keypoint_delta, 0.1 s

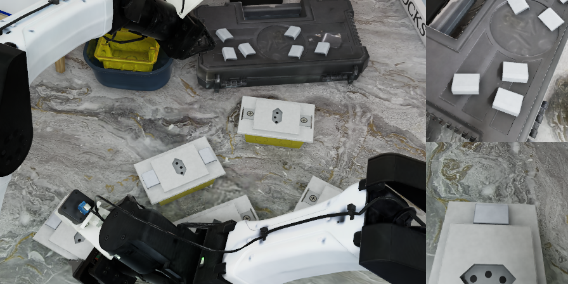R -164 675 265, -72 56 40, 47 -3 88, 77. L -14 624 608, 62 70 35, 52 -4 -85, 39. Camera 746, 1 84 54, 100 -1 0

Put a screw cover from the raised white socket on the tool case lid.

R504455505511489535471493463 L483480478511490489517486502
